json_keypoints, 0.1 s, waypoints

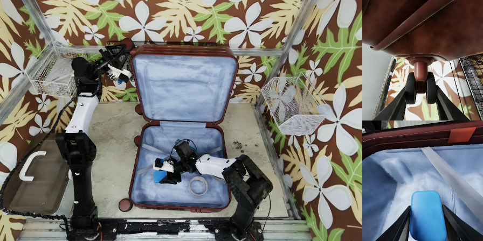R 214 28 62, -13 77 -62, 99 9 -8, 52. L 592 177 482, 52 -79 32, 52 0 -85, 46. Camera -110 -55 899, 62 0 -79, 0 -100 1
{"right": {"points": [229.4, -64.3, 136.6, 178.4, 25.1, 65.1, 250.2, 31.8, 59.0]}, "left": {"points": [529.6, 271.7, 444.0, 609.1, 176.4, 454.2, 574.5, 176.6, 510.6]}}

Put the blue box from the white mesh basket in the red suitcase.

{"right": {"points": [223.0, -60.7, 115.5, 167.7, 25.9, 45.2, 232.3, 34.7, 36.1]}, "left": {"points": [528.9, 271.4, 444.3, 606.3, 176.1, 458.0, 575.6, 176.3, 507.9]}}
